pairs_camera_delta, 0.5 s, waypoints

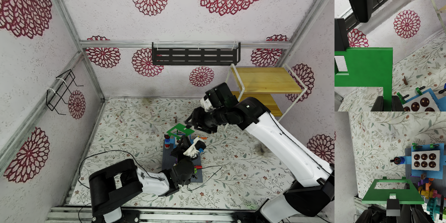R 103 53 640, -55 26 80, 80 45 40, 48. L 80 124 715, 10 -76 64, 81 44 39, 8. Camera 833, -1 -65 -76

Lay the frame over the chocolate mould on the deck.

R: position x=-5 y=+6 z=+10 rotation rx=-1.0 ry=+0.8 rz=-0.6 grip=-1 | L: position x=+0 y=+1 z=+1 rotation rx=-0.1 ry=-0.2 rz=+0.2 grip=-8
